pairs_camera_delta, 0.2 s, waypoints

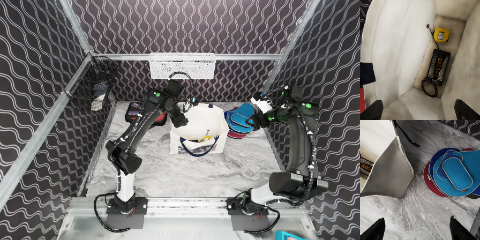R 357 -5 726, -31 9 95, 87 -37 32, 74. L 11 -14 764, 39 29 87, 34 84 -43, 84. Camera 883, 0 -62 -79

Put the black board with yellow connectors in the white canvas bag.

R: position x=+1 y=+0 z=+0 rotation rx=+0.2 ry=+0.2 rz=+0.5 grip=+1 | L: position x=-105 y=-13 z=-28 rotation rx=-0.5 ry=-5.2 rz=-21.6 grip=+1
